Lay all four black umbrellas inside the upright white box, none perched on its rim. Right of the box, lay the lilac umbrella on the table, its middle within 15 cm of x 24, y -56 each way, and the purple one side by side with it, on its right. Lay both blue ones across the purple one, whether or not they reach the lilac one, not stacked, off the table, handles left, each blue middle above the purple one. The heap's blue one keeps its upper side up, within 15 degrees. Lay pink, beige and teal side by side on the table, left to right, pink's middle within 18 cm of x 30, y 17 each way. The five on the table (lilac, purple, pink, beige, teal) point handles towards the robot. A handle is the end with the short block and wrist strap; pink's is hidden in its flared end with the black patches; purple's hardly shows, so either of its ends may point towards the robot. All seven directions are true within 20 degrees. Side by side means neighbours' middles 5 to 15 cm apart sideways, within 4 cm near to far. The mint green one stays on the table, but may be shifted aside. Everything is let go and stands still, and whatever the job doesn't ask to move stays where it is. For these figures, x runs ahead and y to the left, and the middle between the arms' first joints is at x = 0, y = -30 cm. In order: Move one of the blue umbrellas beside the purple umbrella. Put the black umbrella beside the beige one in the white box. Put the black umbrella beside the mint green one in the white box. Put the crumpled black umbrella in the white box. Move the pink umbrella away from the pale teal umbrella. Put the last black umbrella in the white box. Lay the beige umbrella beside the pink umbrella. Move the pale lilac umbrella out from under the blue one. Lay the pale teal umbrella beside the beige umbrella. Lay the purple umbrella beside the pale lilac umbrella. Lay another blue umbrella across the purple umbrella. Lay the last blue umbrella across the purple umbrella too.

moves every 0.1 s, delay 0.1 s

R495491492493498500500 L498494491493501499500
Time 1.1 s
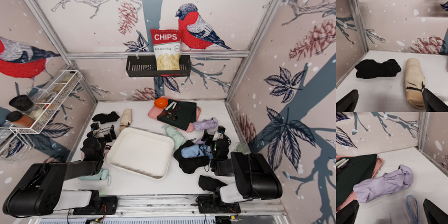C550 R568674358512524596598511485089 L401663360483515597599502517089

R490483483486497499500 L495489483485502498500
R482466470476494498500 L492479469473505497500
R475464461465492498500 L489478461462506496500
R471478448450490497500 L491492449447509495500
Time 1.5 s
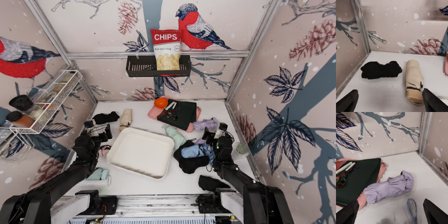C550 R565660354510525596599511487089 L398651356484519597599501517089

R468489434437489496500 L493507436435511493500
R467485424435489495500 L494509427431512492500
R468473417436489494500 L495499419433513491500
R475474420444491494500 L500498424441512491500
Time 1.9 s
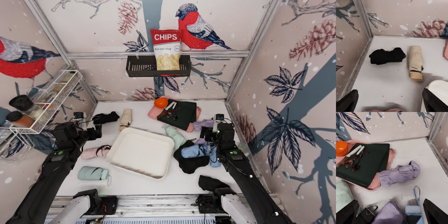C550 R556650348501555583600507495089 L393644349487552584599505513089

R484484425450494494500 L505503429449512490500
R496502438461497494500 L512512443462510491500
R505515453473500494500 L516519457474508492500
R508519468483502495500 L515518471484506494500
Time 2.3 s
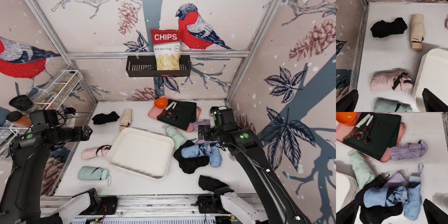C550 R548639336495579561600504503089 L389639337493579561600504506089

R506510482491502497500 L510509484491504496500
R504504491496502498500 L506503492495503498500
R503501495498501498500 L504501495497502498500
R502500497 L503499497
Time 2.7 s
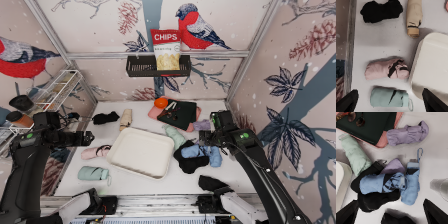C550 R550644329498587549600501501089 L392644330499587550600500502089

L502497499
R501498501 L500497500
R500498501 L499497501
R500498501 L499498501
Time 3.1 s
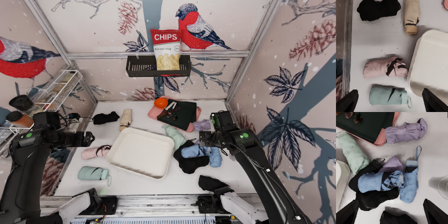C550 R551644328500588548600500501089 L393644329501587549600499500089

R500498501
R500498501
R500498501
R500498501
R500498501
R500498501
R498503502499508502500 L497506513499507504500
R496509503497516504500 L495512526497515507500
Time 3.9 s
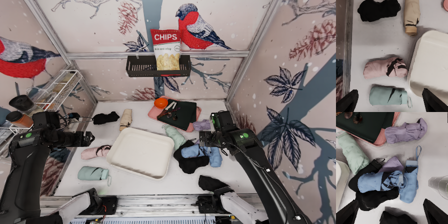C550 R551644328500588548600500500089 L393643329501587549600499500089

R493518503494529506500 L491521548495528512500
R492526504492540508500 L489525564495537517500
R493532504490549509500 L488527575495545520500
R495533502490554509500 L488528578496550522500
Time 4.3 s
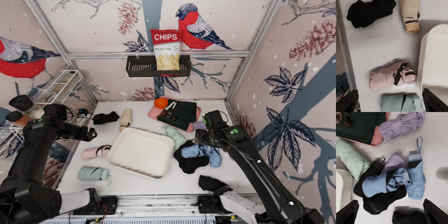C550 R547648329504590544598504482089 L390650340504591541598504482089

R496533501490557509500 L487527578496552523500
R495531500490558508500 L487529576495552524500
R495531499490558508500 L489530574494553524500
R494532498490558508500 L490533570492553524500
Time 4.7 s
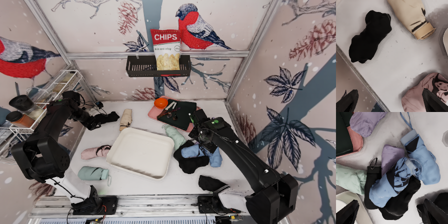C550 R544660331515595526572508431089 L385661370504594534572521434089

R493531495489555508500 L491536559489549522500
R492529494489551509500 L492539550488546520500
R493523493490542507500 L496538529488532514500
R495518492492533506500 L500536511489520508500
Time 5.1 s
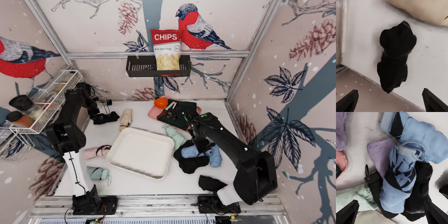C550 R541669333516598510530505405089 L380670396497595532530531410089

R497511491493522503500 L505526493489511504500
R499507491494513502500 L506515491492506502500
R501505492494507500500 L506509493494504501500
R502505491494504499500 L506508495495503501500
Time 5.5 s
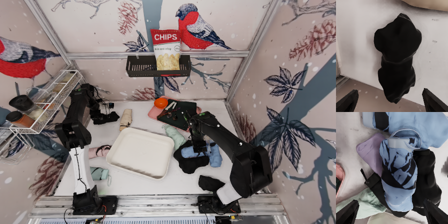C550 R539671333513599506510505401089 L379676398496596527519527406089

R503505491494503499500 L507509495496502501500
R503505491494502499500 L507512493495502500500
R503505491495501499500 L507513493495501500500
R503503493496501499500 L504504497
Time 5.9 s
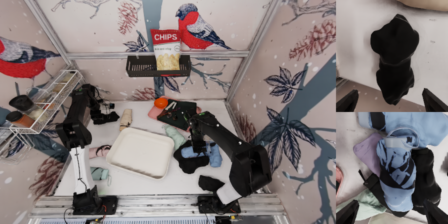C550 R539672333512599503506503400089 L380677397496597525517525405089

R502502495 L501501499
R502502496
R501501498
hold
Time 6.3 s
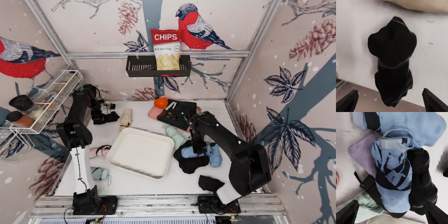C550 R539672331513599501506500400089 L381678397496597524516524404089

hold
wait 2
R501512500 L499511502
R502522499 L498522504
R503532499 L498531506
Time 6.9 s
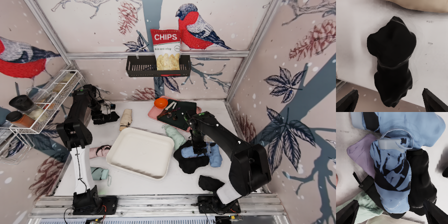C550 R540673331513599500506499400089 L381679396496597523516523404089

R502534503 L496532510
R500532507503499501500 L496528514503500501500
R499529509504499502500 L496529514503500501500
R498519509504499502500 L496521511
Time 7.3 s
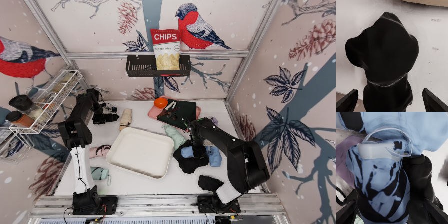C550 R542683328515599496505496400089 L381687397496598521516521404089

R497509509504498502500 L497513507
R497503509504498501500 L498505505
R497502507504498501500 L498502504
R497502506503498501500 L498502502
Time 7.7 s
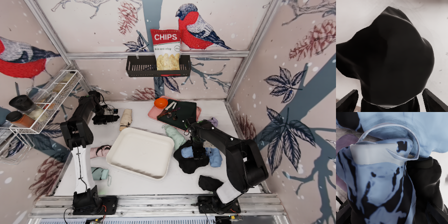C550 R542687329514599497504496400089 L380693399496598522516522404089

R497502506503498501500 L499501502
R498501505503499501500 L499501502
R498501505
R499501504 L499498501
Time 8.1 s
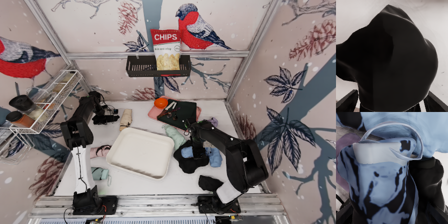C550 R542687329514599498505497400089 L380693399496597522516522404089

R499500503 L499498501
R499500503
R499499503
R499499503
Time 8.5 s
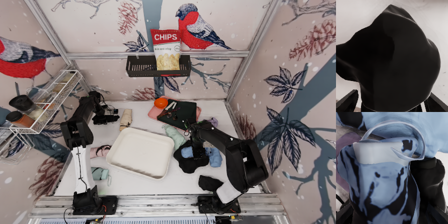C550 R542687330514599499505498400089 L380693399496597523516523404089

R499499502
R499499502
hold
hold
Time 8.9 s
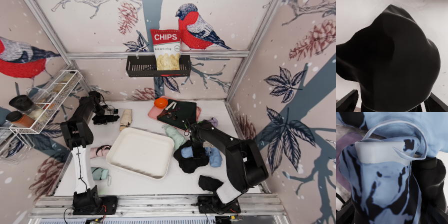C550 R541687330513599499506498400089 L380693399496597523516523404089

hold
R500500500500500500460 L500498500500500500460
R500500500500500500460 L500498500500500500460
R500500500500500500460 L500498501501500500460
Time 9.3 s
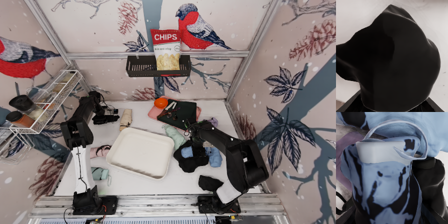C550 R541687331513599501506500400062 L380693399496597523516523404061

R502500497498500499460 L500498501501500500460
R502500496498500499460 L500499501500500500460
R502500496498500499460 L500499500500500500460
R502500495498500499460 L500499500500500500460
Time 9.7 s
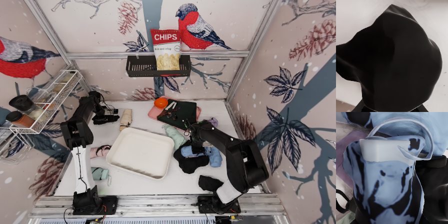C550 R541687331512599502506501400043 L380693399496597523516523404043

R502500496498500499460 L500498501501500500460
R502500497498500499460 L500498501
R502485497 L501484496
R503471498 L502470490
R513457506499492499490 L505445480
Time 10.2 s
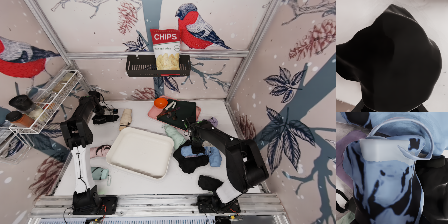C550 R541687331513599501506500400042 L380693399496597523516523404043

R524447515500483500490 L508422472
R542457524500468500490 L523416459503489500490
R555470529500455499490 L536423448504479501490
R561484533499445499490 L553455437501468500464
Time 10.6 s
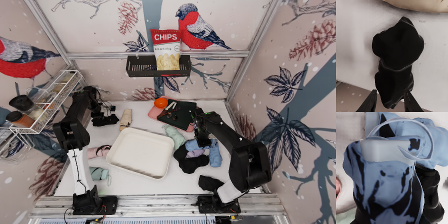C550 R550675337512599503519500402042 L383675391494597523520524405018

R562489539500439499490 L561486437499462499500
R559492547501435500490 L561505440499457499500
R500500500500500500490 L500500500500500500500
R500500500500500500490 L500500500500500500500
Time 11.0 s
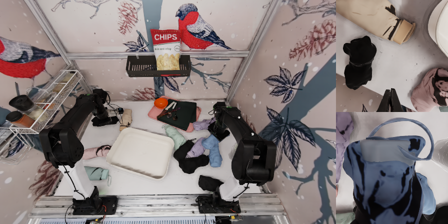C550 R572674346511599504558497418042 L404668369490598516543519412000

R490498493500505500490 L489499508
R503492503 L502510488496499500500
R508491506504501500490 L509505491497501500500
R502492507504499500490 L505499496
